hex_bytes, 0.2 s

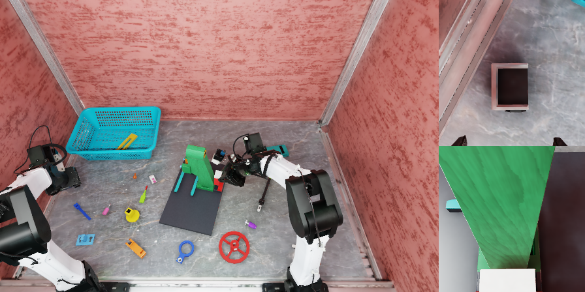R 19 792 500, -70 70 17, 23 0 97, 29. L -556 811 483, -22 87 44, 89 0 45, 56. Camera 882, 1 78 63, 100 -1 0

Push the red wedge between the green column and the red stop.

7E07F483B800800800BCE8008008008008008006C1
